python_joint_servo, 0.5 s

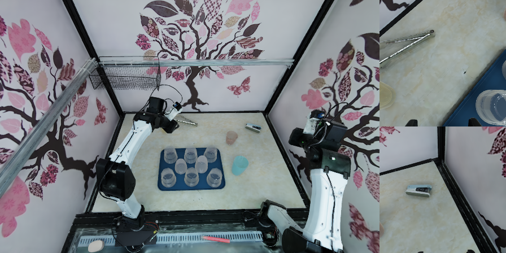R joints -23 55 77 -53 -2 -1, 259 -410 362, 81 -30 -51, -36 -93 -1, 30. L joints -17 97 93 -46 20 27, 419 131 250, 50 -48 -72, -74 -67 -7, 39. Camera -132 69 878, 64 -2 -76, -3 -100 1
right.servo_j([-0.395, 0.954, 1.347, -0.929, -0.030, -0.016])
right.gripper.move(0.030)
left.servo_j([-0.298, 1.699, 1.629, -0.795, 0.342, 0.465])
left.gripper.move(0.039)

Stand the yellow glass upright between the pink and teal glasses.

right.servo_j([-0.395, 0.954, 1.347, -0.930, -0.030, -0.016])
left.servo_j([-0.034, 1.849, 1.674, -0.665, 0.464, 0.524])
left.gripper.move(0.040)
